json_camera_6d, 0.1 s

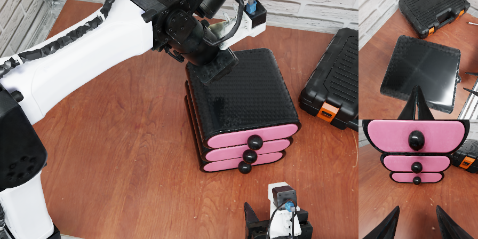R 166 168 703, -15 -54 83, 99 -15 8, 63. L 86 -94 680, 51 24 82, 42 77 -49, 0. Camera 766, 1 -54 -84
{"right": {"position": [0.166, 0.168, 0.703], "rotation": [-0.076, -0.832, -0.550, 0.986, -0.146, 0.085], "gripper": 0.063}, "left": {"position": [0.086, -0.094, 0.680], "rotation": [0.747, -0.597, -0.291, 0.423, 0.765, -0.485], "gripper": 0.000}}

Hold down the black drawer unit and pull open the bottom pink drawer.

{"right": {"position": [0.166, 0.168, 0.705], "rotation": [-0.083, -0.831, -0.549, 0.985, -0.152, 0.081], "gripper": 0.062}, "left": {"position": [0.086, -0.094, 0.680], "rotation": [0.747, -0.597, -0.291, 0.422, 0.765, -0.486], "gripper": 0.000}}
